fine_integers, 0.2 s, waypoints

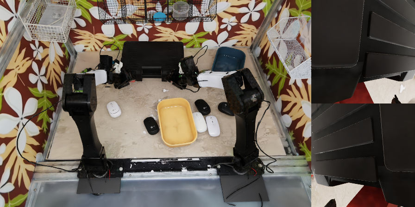R 454 -26 51, 49 53 -70, -12 -75 -65, 56. L 463 187 50, 40 -60 -69, 6 -74 67, 56. Camera -186 44 869, 52 1 -86, -2 -100 -2
45416,-2613,5082,-23852,3797,-5658,5615,46299,18746,4952,23706,2611,4733,5596

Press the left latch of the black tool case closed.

46447,-2116,6751,-23249,3373,-6238,5480,47716,18058,6791,23139,1833,5685,5517
